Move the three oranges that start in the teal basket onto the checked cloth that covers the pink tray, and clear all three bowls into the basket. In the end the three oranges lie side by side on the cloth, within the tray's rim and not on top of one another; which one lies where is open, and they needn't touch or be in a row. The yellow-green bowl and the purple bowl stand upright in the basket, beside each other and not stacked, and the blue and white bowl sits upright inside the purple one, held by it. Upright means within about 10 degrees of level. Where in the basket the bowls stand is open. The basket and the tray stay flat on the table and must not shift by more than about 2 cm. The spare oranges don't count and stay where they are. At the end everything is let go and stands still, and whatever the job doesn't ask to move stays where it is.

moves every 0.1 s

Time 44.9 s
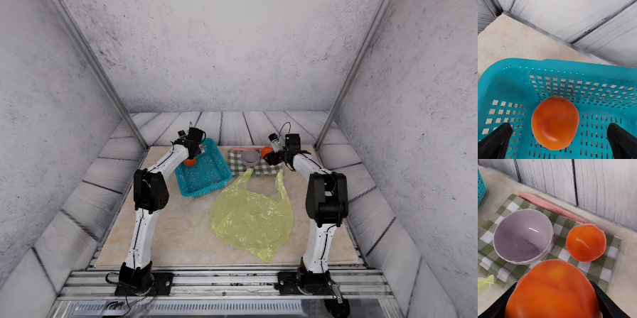C549 R541675403457565563584503554069 L424677413458570558583503556094

R504555515511490503490 L500506495498499502500
R497544514511491503490 L501505496
R493521513511493503490 L502502498
R494505513511494503490 L501502498
R497502506507496502490
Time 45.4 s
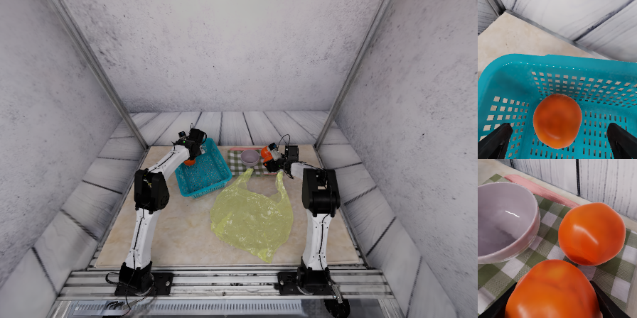C549 R541691408453560565581501558069 L424678412457570556582505557094

R497503501504496502490
R498502499502496501490
R498501497501496501490
R498501497501496501490
R498501497501497502490
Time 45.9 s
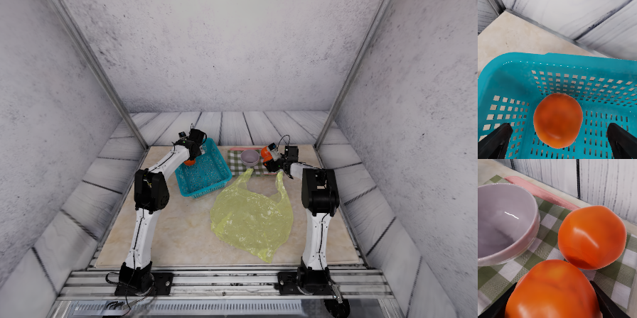C549 R541692409452558565580499559069 L424678412456570556582506557094

R498501497501497502490
R498502498
R498502497
R500502498
R501501499
